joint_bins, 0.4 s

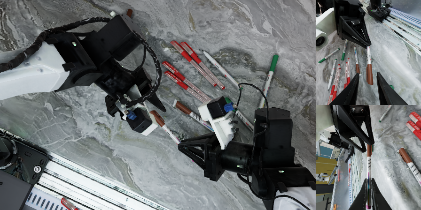R joints 27 88 33 -10 -56 -5, 178 -59 75, -16 85 -50, 63 -30 -72, 9. L joints -31 95 48 -21 49 82, 212 30 84, -18 -77 -61, -86 42 -28, 37. Camera 145 -10 746, 13 6 -99, 41 -91 0

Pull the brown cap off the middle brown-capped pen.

129 129 128 129 127 129 0 128 127 127 128 128 128 105
